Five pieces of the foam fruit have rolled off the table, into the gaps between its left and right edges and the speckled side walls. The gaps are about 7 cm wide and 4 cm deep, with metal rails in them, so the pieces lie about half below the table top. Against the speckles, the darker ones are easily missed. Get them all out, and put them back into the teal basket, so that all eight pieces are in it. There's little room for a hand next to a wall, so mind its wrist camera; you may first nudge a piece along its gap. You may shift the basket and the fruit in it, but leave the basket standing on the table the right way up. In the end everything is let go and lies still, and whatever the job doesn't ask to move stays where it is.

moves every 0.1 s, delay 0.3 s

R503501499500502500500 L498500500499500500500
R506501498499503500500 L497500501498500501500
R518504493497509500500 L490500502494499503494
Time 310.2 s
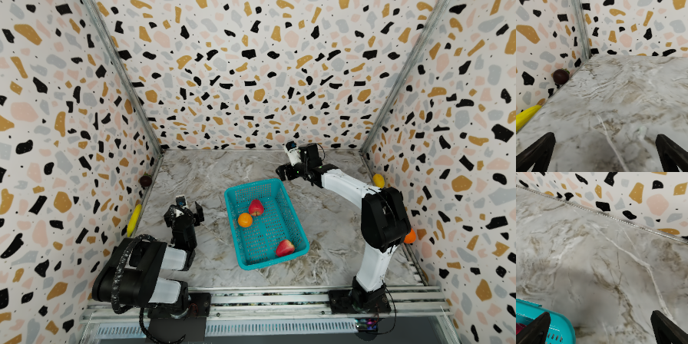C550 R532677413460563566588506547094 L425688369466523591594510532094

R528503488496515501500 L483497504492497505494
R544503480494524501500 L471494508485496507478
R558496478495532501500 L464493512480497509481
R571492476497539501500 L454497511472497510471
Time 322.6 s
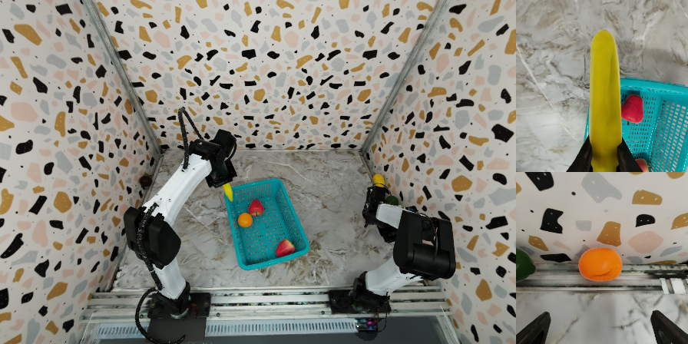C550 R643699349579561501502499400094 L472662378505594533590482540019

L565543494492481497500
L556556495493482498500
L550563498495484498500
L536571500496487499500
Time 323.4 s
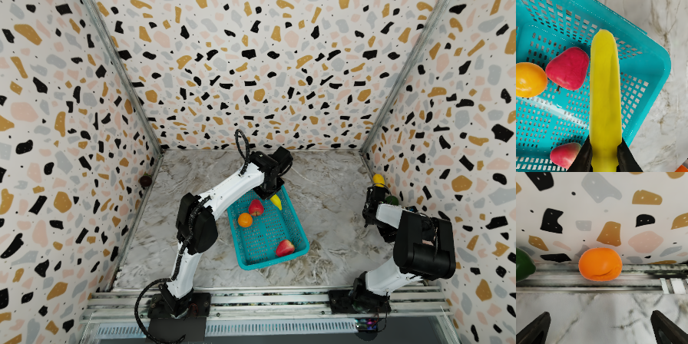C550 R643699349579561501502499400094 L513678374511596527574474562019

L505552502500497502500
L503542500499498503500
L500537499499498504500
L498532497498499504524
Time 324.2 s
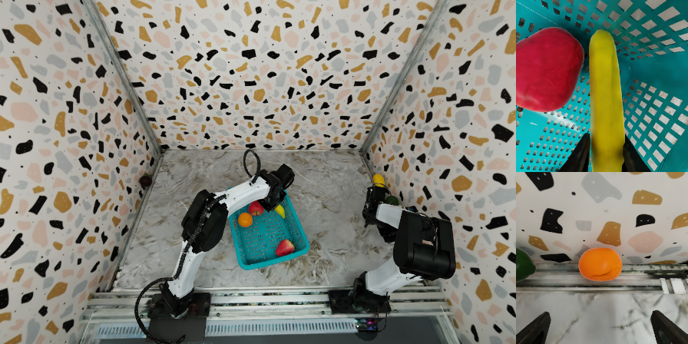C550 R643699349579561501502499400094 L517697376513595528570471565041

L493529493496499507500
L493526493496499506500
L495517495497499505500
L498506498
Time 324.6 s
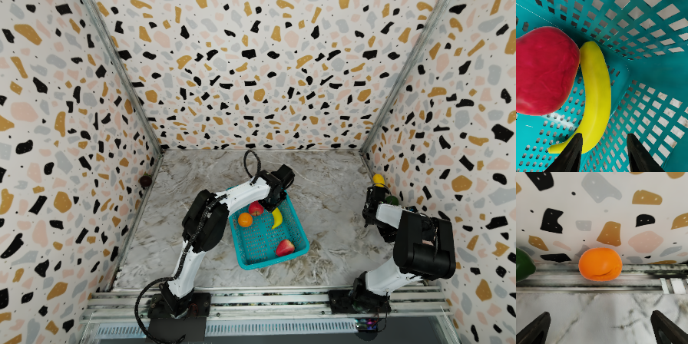C550 R643699349579561501502499400094 L517700376512595527570472566042

hold
L499497500
L499497500
L500497500
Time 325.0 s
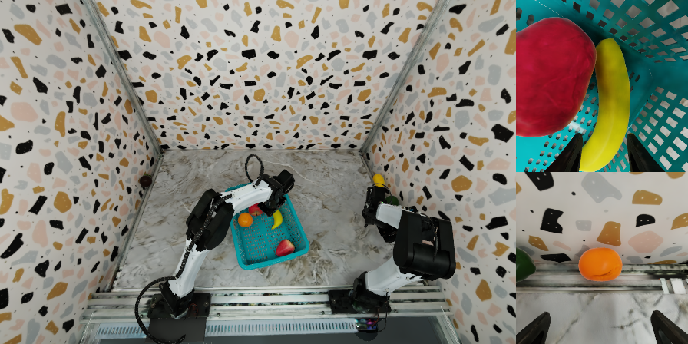C550 R643699349579561501502499400094 L516705374508597525571477567042

L501497500
L501497500
L501497501
L501497501
L501497501
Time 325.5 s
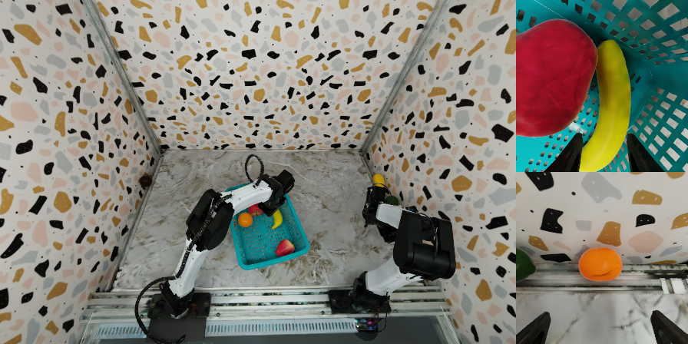C550 R643699349579561501502499400094 L516705374508597525571477567042

L501497501
L501497501
L501497501
L501497501
L501497501
L501498501
L501498501
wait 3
L500497500
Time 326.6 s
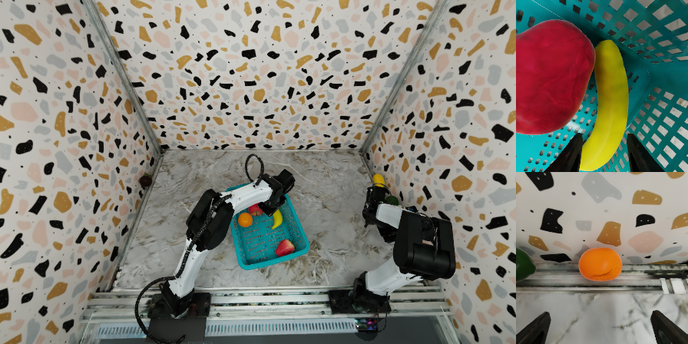C550 R643699349579561501502499400094 L516704375508596525571477567042

L500493500
L500481500
L499471500
L493458502501499500500
L486450503502498501500
L469450507503495503500
L455451514505493505500
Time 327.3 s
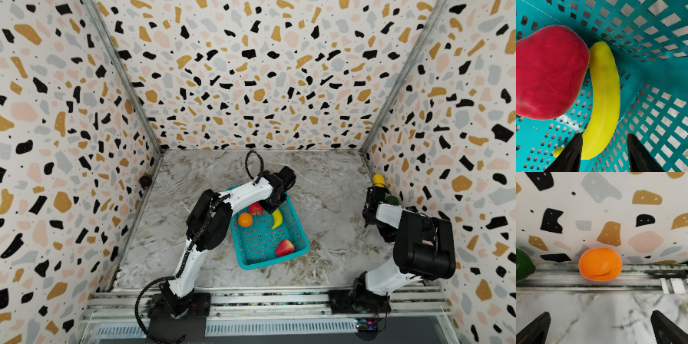C550 R643699349579561501502499400094 L517699376509596526571476567042

L436461522506489507512
L425469528508487509512
L420478529508487510517
L417485528508487511511
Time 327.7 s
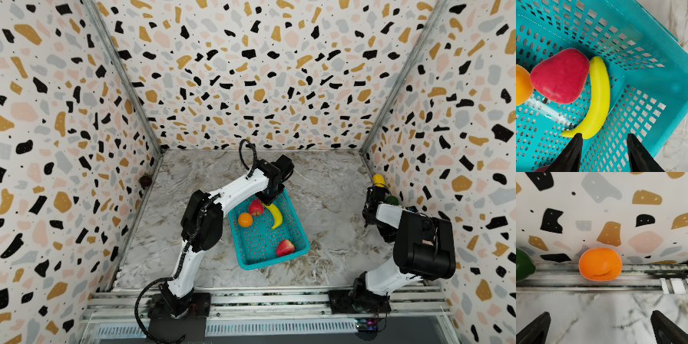C550 R643699349579561501502499400094 L511686378506596529568474569045

L416494527507487513516
L417499528508487513511
L418504528508488513516
L419507528508488513511
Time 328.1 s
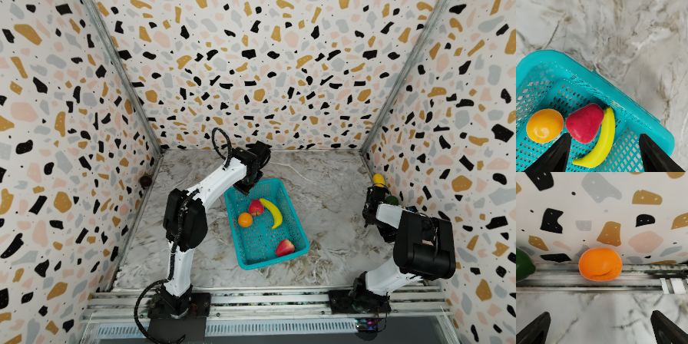C550 R643699349579561501502499400094 L483678389492593536556474579069

L419509529508488513515
L419510529508487513510
L419512528508487514505
L418515527506487515500
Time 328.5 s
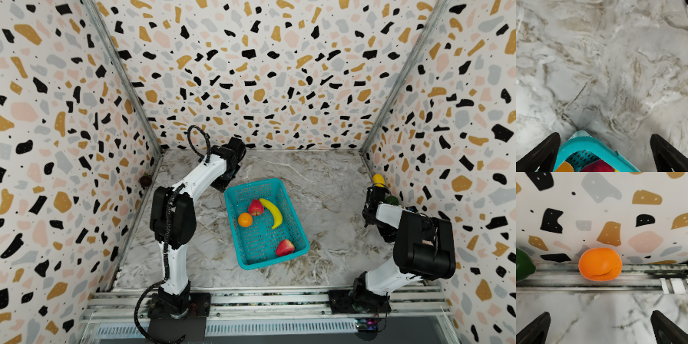C550 R643699349579561501502499400094 L461681396477590537547476585087

L418520525504487515500
L417526524502486516500
L417530523500486516500
L417527523499486516500
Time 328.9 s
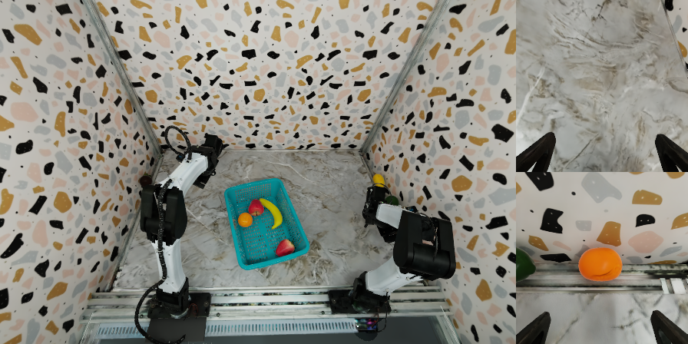C550 R643699349579561501502499400094 L436682403462584540535474590093

L417521524500486516500
L417516523501485516500
L424514518500486515500
L431515514499487514500
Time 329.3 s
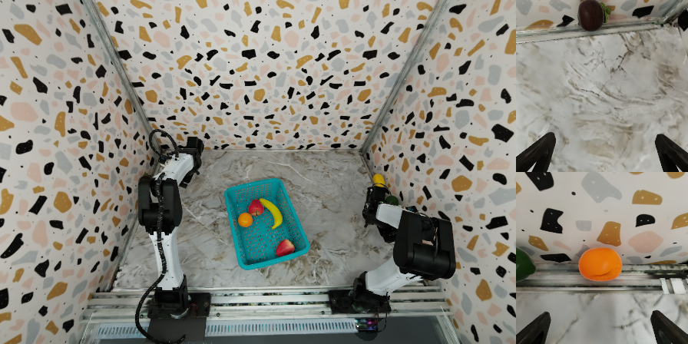C550 R643699349579561501502499400094 L411690409446578531523478595093

L448512509498491511500
L462510506498493509500
L475507503498496507500
L483506501497497506500
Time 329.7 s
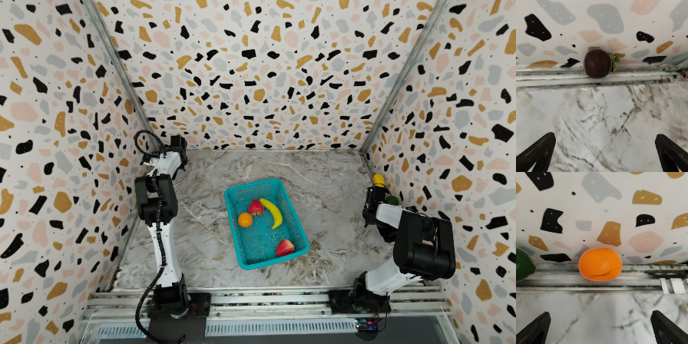C550 R643699349579561501502499400094 L389694415434571523511479597093

L488508499497498505500
L490509498497499504500
L491510497496499503500
L491510497496499503500
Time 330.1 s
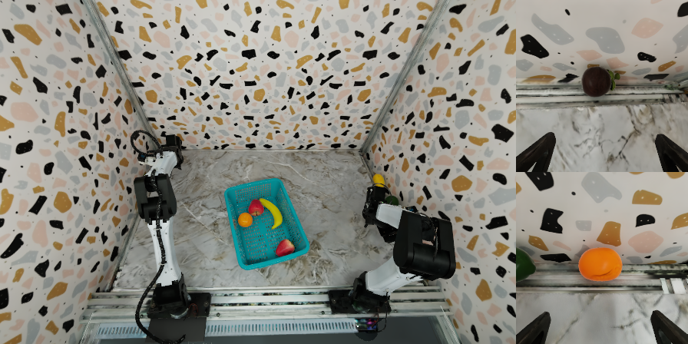C550 R643699349579561501502499400094 L383694417430568521508478597093

L491510497496499503500
L492509497497499503500
L495505498
L498500500
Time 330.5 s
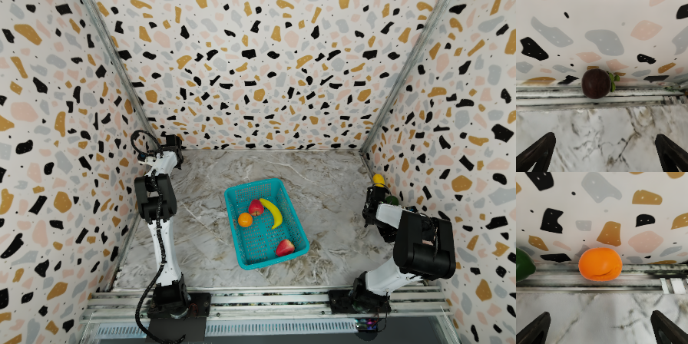C550 R643699349579561501502499400094 L382696417429567519508480598093

hold
hold
L501502499
L501502499
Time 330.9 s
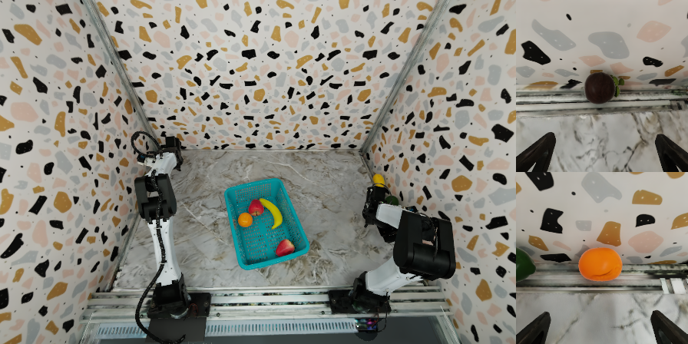C550 R643699349579561501502499400094 L380696417427566518507481598093

L501502499
L501502498
L501502498
L501501499
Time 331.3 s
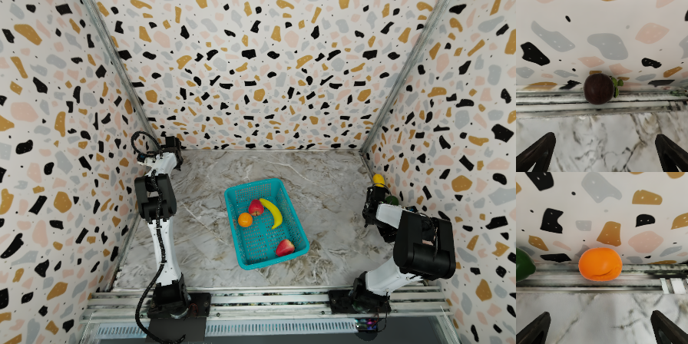C550 R643699349579561501502499400094 L380696417427566518507481598093

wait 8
L499501501
L497503502
L488511504498501501500
L480519506497501502500
L470529508496502503500
L464533510495502504500
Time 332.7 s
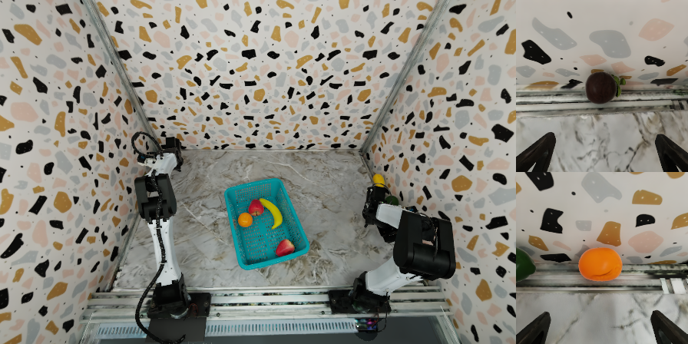C550 R643699349579561501502499400094 L380697417427566518508482598093

L463531511496502504500
L465525514498502504500
L472518513500502503500
L477513512501502503500
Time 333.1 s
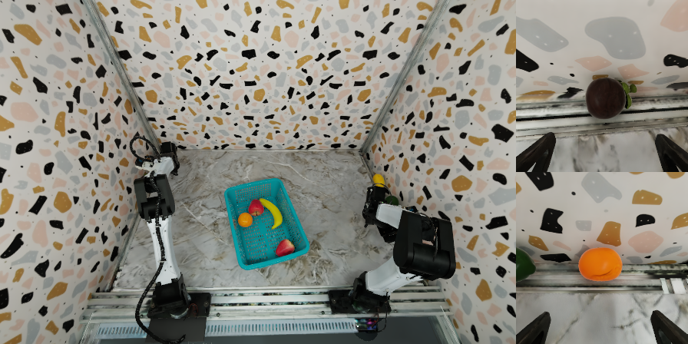C550 R643699349579561501502499400094 L370708417426566514509489599093

L484508510502502502500
L489505509502502502500
L493502507502501501495
L495501507503501501495
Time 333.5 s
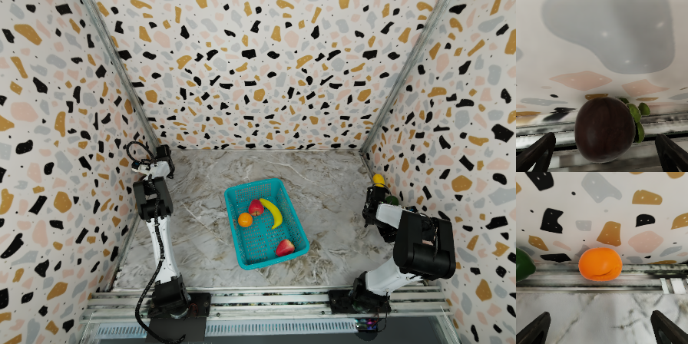C550 R643699349579561501502499400094 L363714419424564513510492599093

L495501506503500500491
L496501505502500500491
L496502504502500500491
L496502504502500500491
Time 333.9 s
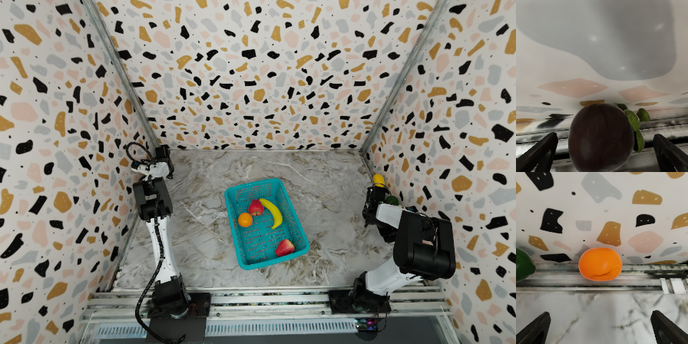C550 R643699349579561501502499400094 L362714420424563514511491599086

L497502502501500500491
L498502502501500500491
L499500502501501500491
L500499502501501500491
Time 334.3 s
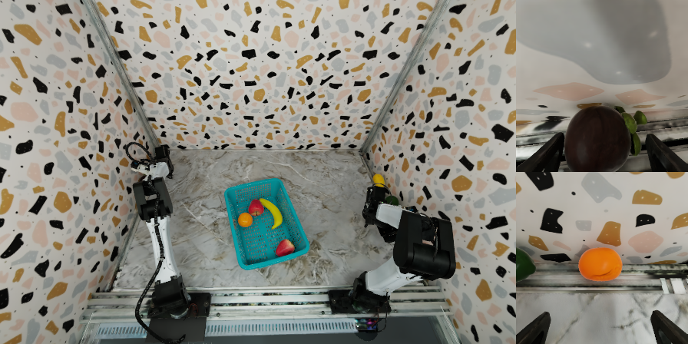C550 R643699349579561501502499400094 L361715420424563514511491599072

L501499502501501499491
L501500501500500499491
L501500500500500499491
L501500500500500499491
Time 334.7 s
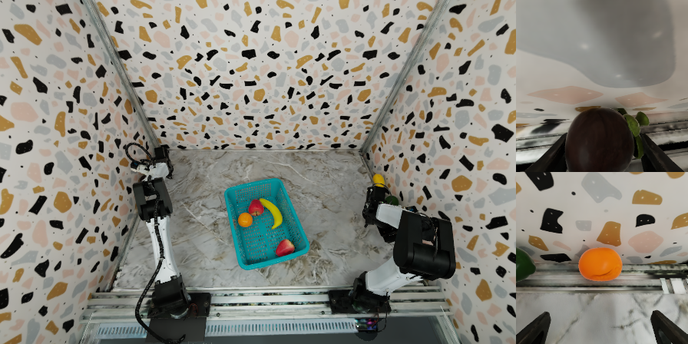C550 R643699349579561501502499400094 L361715421424563515511490599061

L501500499500500500491
L501500499500500500491
L501500499500500500491
L500500499500500500495
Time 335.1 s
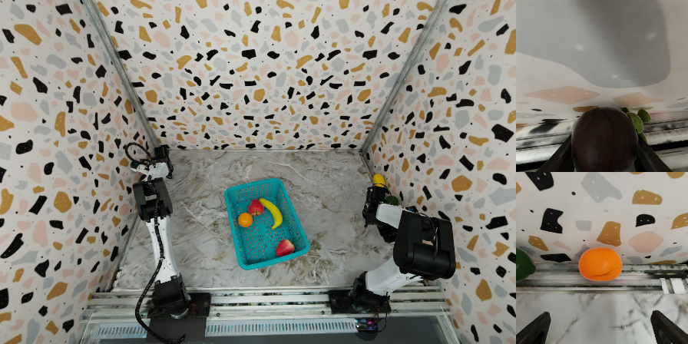C550 R643699349579561501502499400094 L361715421424563516512490599049

L500500499500500500495
L501500499500500500495
L500500499500500500506
hold
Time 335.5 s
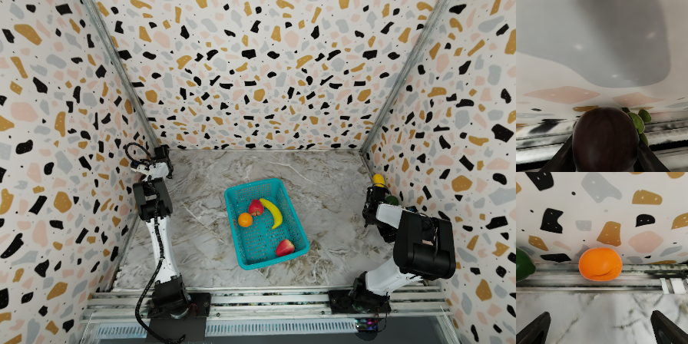C550 R643699349579561501502499400094 L361715421424563516512490599048

hold
hold
hold
L500498500
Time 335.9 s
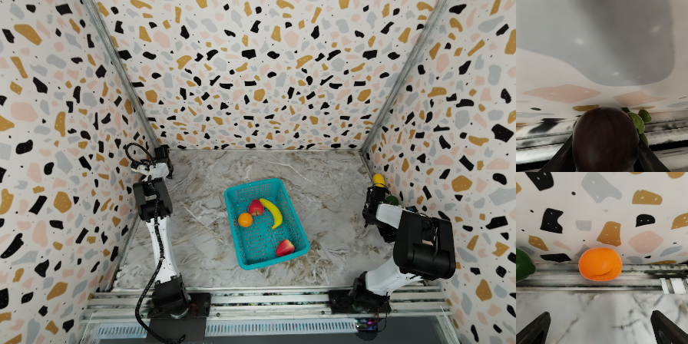C550 R643699349579561501502499400094 L361715421424563516512490599048

L500497500
L500496500
L501494500
L503487499
L506479498
L516467495
L525455492501501499500
L540447490503503497500
L555444491504505495500
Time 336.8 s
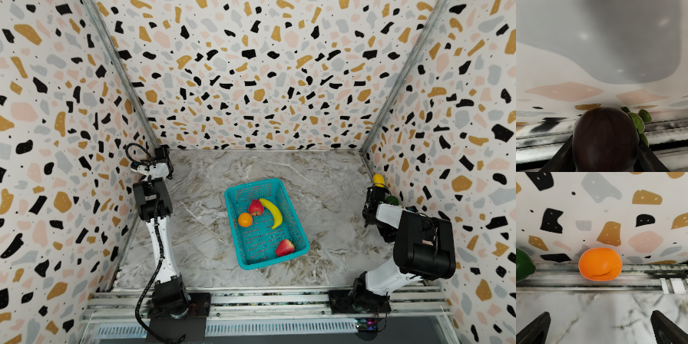C550 R643699349579561501502499400094 L362715420424564515512491599048

L569451490505507493500
L575459488506508491500
L578468483504509489500
L579472482504508488500
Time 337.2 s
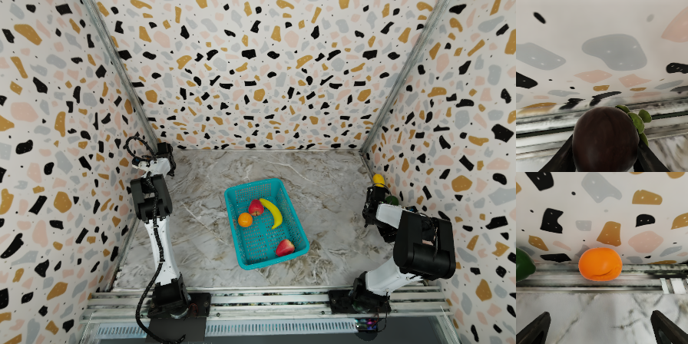C550 R643699349579561501502499400094 L375701416428566519516490598048

L579473481503508487500
L580473479502507487500
L580474476501507487500
L580475473500506487500
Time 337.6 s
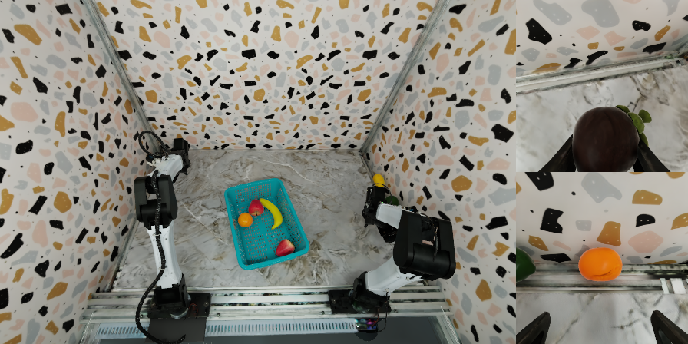C550 R643699349579561501502499400094 L400692411437573528526485596048

L579477469498505487500
L578478467496505488500
L576478465495504488500
L575474465495504488500
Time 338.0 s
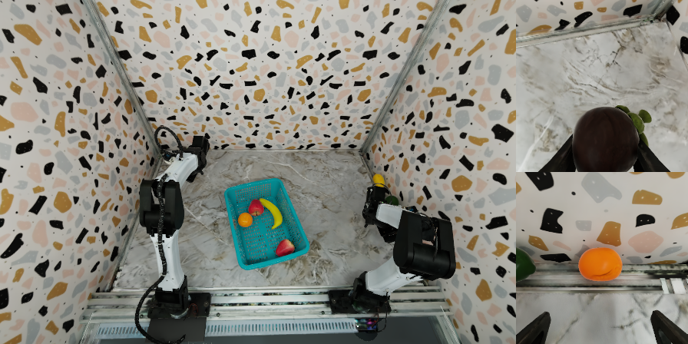C550 R643699349579561501502499400094 L422685406448578535532480593048

L575471466496503489500
L574471464495502489500
L573480461494502490500
L571491459491501491500
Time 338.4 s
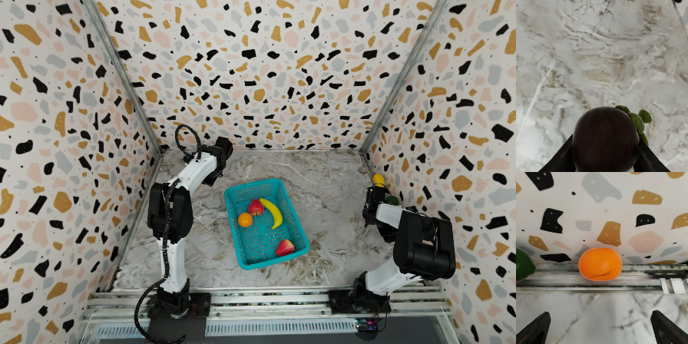C550 R643699349579561501502499400094 L448681398460585535538481590048

L569510457489501493500
L568523459487500495500
L566536459486500497500
L564541461487500497500
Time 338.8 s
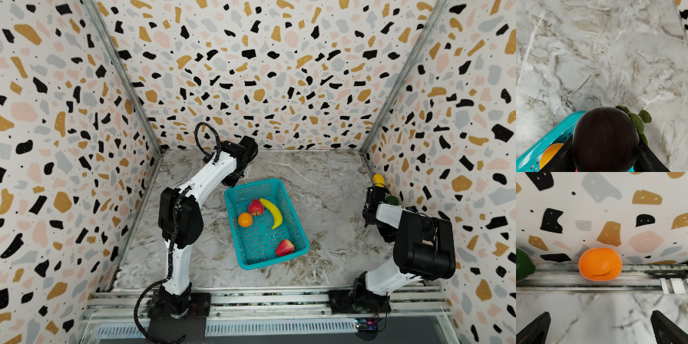C550 R643699349579561501502499400094 L473673389472589536542477588048

L556544464489499498500
L550545467490499498500
L538547476492498498500
L529549483494497499500
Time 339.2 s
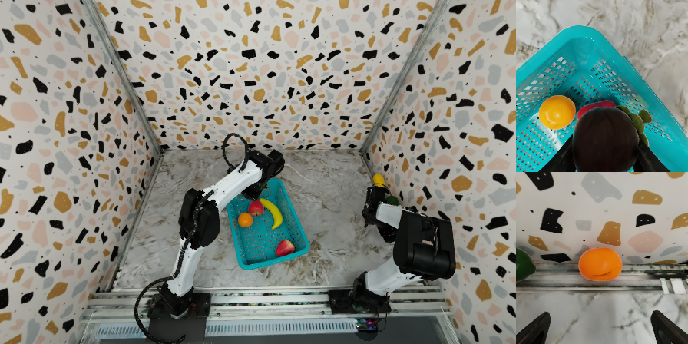C550 R643699349579561501502499400094 L495682378478593528545484588048

L518546489496497499500
L510545491496498501500
L505537493496498501500
L501532494496498502500
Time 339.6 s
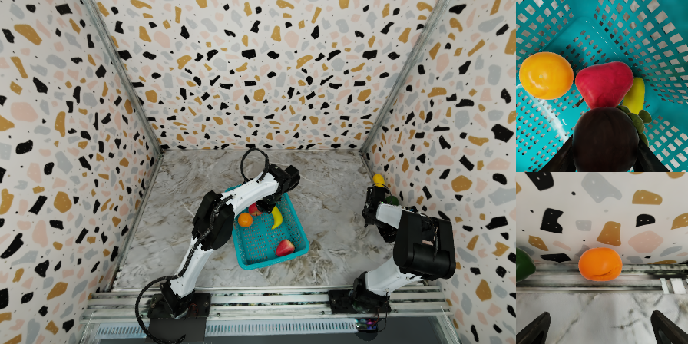C550 R643699349579561501502499400094 L507694371481595523546488588048

L499526494496498503500
L497521493496499504500
L497518493496499504524
L495516492495499505524
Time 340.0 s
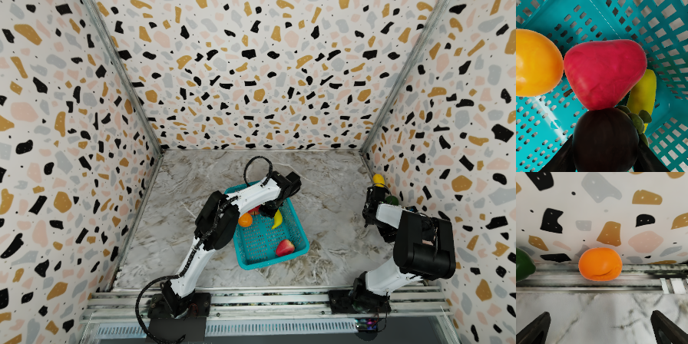C550 R643699349579561501502499400094 L510702371483596523545486588048

L495515492495499505515
L495514492495499505500
L495513492496499504500
L496510492496499504500
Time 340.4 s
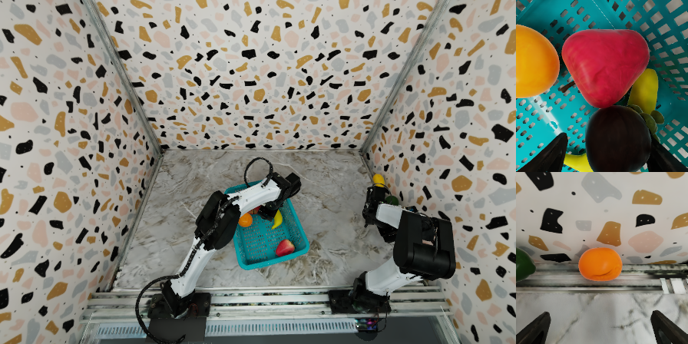C550 R643699349579561501502499400094 L510703371483596523545486588071

L496507493497499503500
L496505495497500503500
L498502497
hold
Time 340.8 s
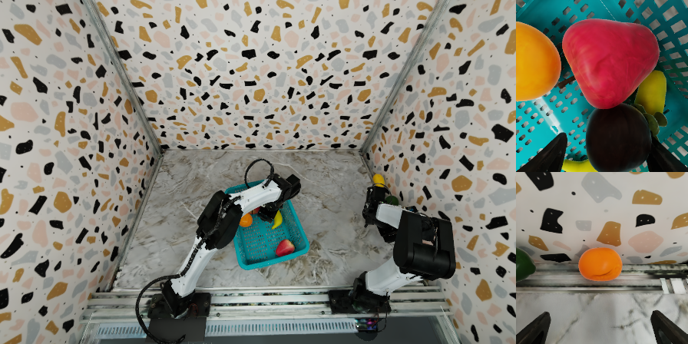C550 R643699349579561501502499400094 L509706370481596521544489589071

hold
L502498501
L502498501
L502498501
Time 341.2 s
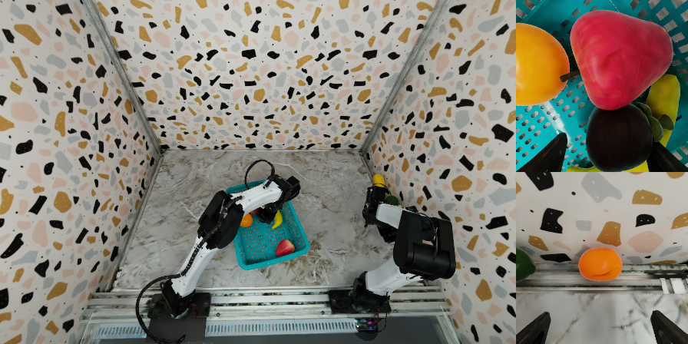C550 R643699349579561501502499400094 L508707369479596519544492589071

L502498501
L502498501
L502498501
L502498501
L502499501
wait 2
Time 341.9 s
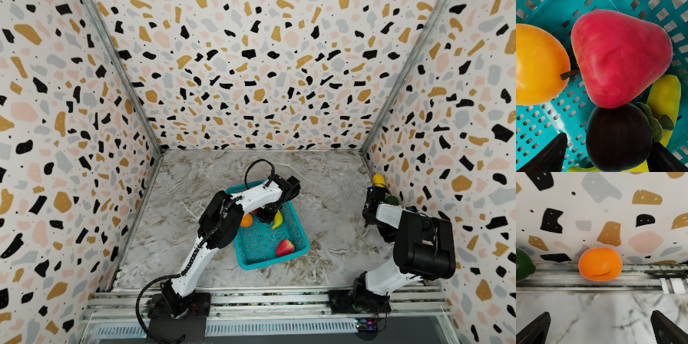C550 R643699349579561501502499400094 L508707369479596519544492589071

hold
R503501500 L501496501
R505503500 L501493500
R514510501 L499482500
R522518500 L496473500
R530527500 L486460500501501500500
R534531503501498502500 L475451500
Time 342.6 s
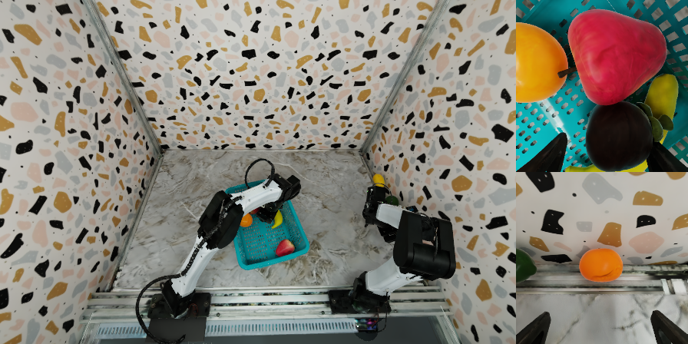C550 R645699350580561501501500400094 L509705370479596519544491589071

R535529508502497501500 L456446500502503502509
R534525511504496501500 L441440504503504501509
R528519512504496500500 L425446504504505503512
R524515512504496499500 L418456504504507505508
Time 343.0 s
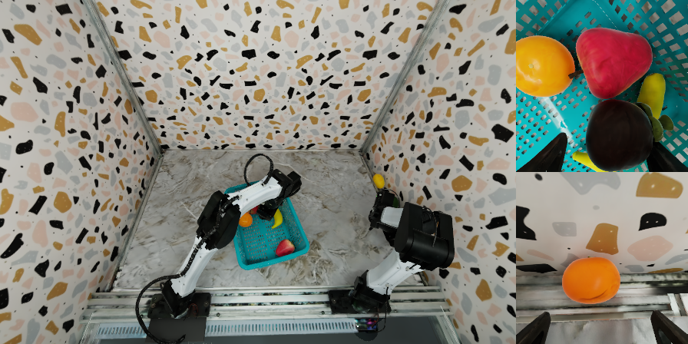C550 R655709347578562496498496400094 L506696370480596519546492589075

R517509512504496499500 L414470503504508507511
R513506511504496499500 L415478505506509507507
R507504509502496500495 L415483506507510508500
R504503507502497501495 L416484506508510509500
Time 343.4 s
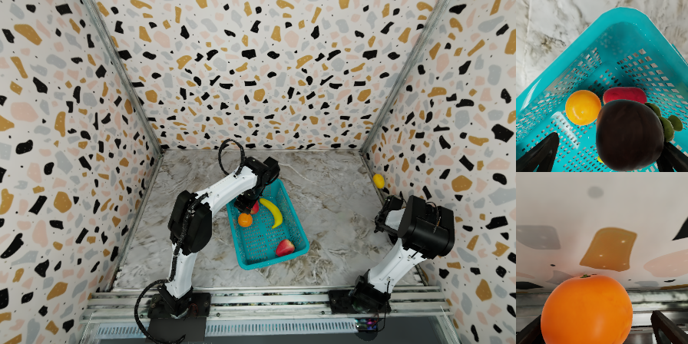C550 R661715347578562497499497400094 L486683370480596520547492588088

R502502505501498501491 L415485505508510511500
R502502504501498501491 L414487504507510512500
R502502504501498501491 L417487503506510513500
R502502504501499501491 L420488503506510513500
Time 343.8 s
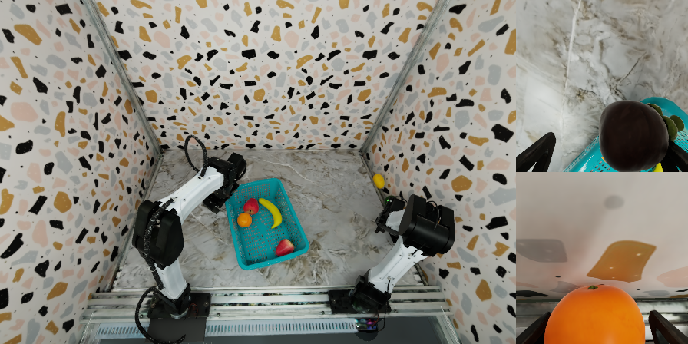C550 R664716349579561500500499400088 L459680369476594522552493585093

R501502503501499501491 L434488503505510513500
R501501502500499501491 L445490503505509512500
R500501501500500501491 L462490504505507510500
R500501501500500501491 L473491504505505508500
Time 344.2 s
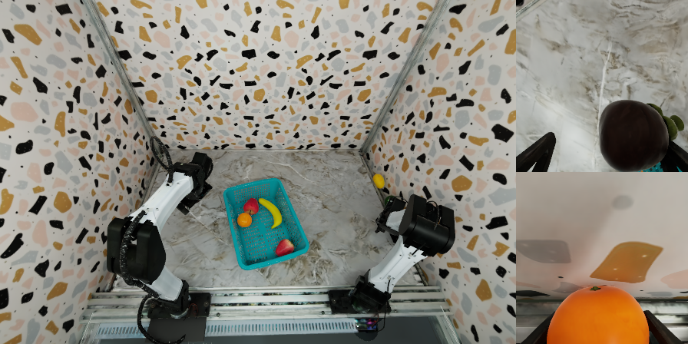C550 R664716349579562501501500400075 L433678368469592524557497582093

R500501500500500500491 L482491504505503507500
R500500500500500500491 L487492503506502506500
R500501499500500500495 L488492501506500505500
R500500499500500500495 L489492501506499504500
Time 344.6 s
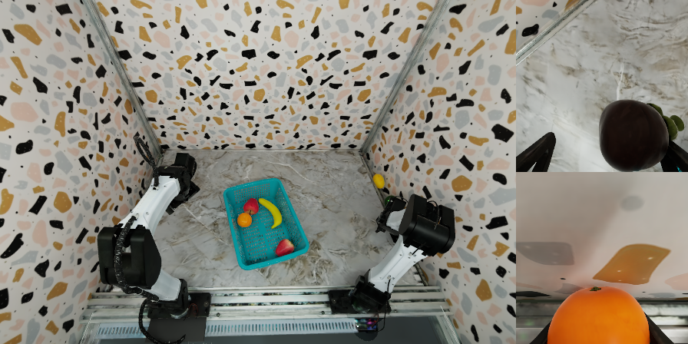C550 R664716350578562502502500400065 L423677368466590527563501578093

R500500500500500500495 L489491502506498504500
R499500499499500500506 L490492502506498504500
R499501499 L490492502506498504500
R500500499 L491493502505499503500
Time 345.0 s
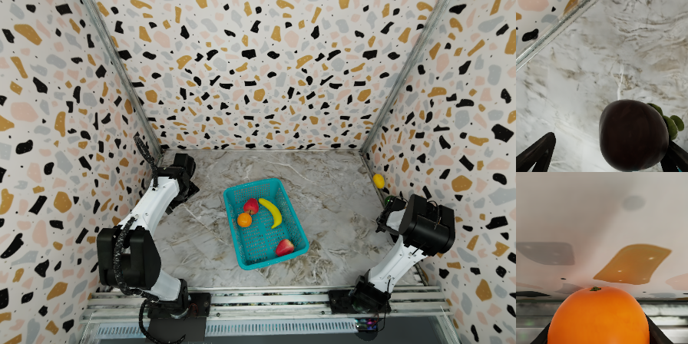C550 R664716350578562502502500400065 L423678368466590527564501577093

R500500499 L494495502503499503500
R500500499 L497498501
R499500499
R500500499
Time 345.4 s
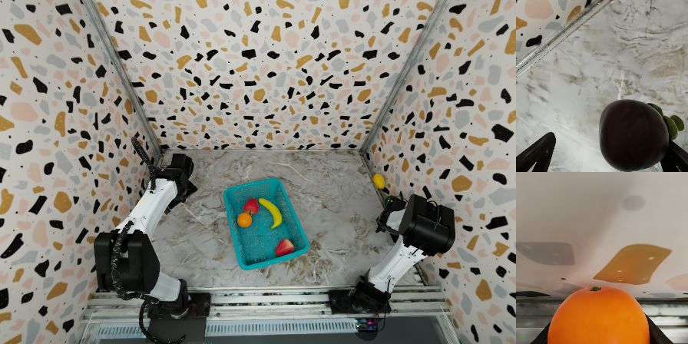C550 R664716350578562502502500400065 L421676368463588531563500577093

R500500499
L502501500
hold
hold
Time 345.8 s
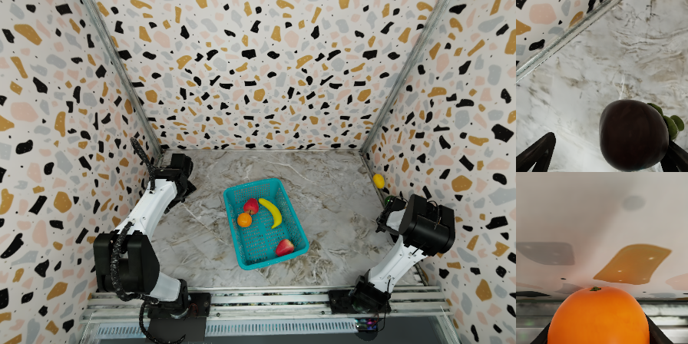C550 R664716350578562502502500400065 L420675368462587531563500578093

R499499500
R499497499
R497490500
R495482500
R485469500500499500500
R478458501502498500500
R462453505502495502500
R450454508503492504500
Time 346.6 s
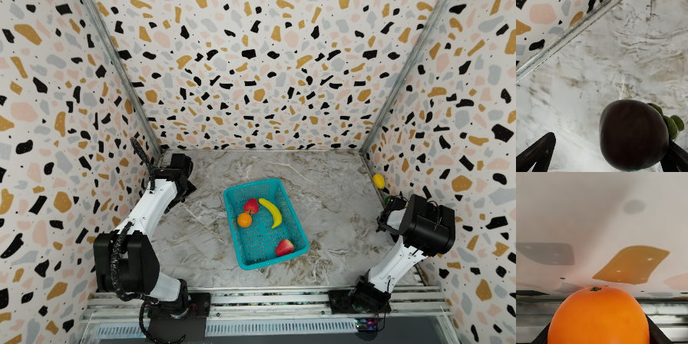C550 R663714349577564500502497400065 L420675368462587531563500578093

R438461508502490507500
R431465508501488509500
R425470507500486510500
R422473505499486511500
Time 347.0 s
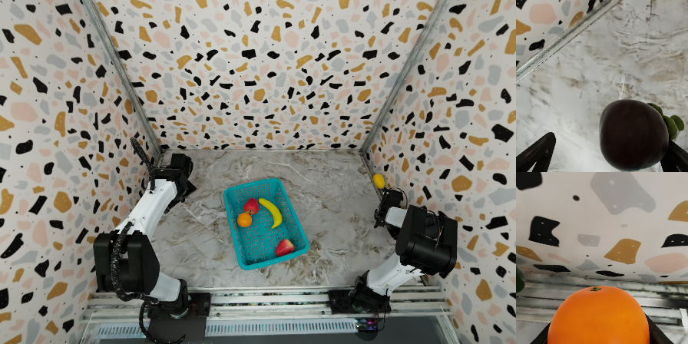C550 R652703352575566507511497401065 L420675368462587531563500578093

R420476501498487512500
R420476499497488512500
R420476496496489511500
R421476493495490511500
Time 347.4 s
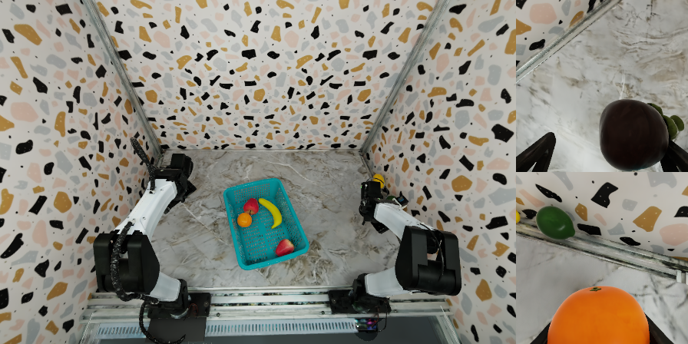C550 R628694357566572519531496405065 L420675368462587531563500578093

R422476490494491510500
R424479487492492508500
R425482484490492506500
R426482482489493505500
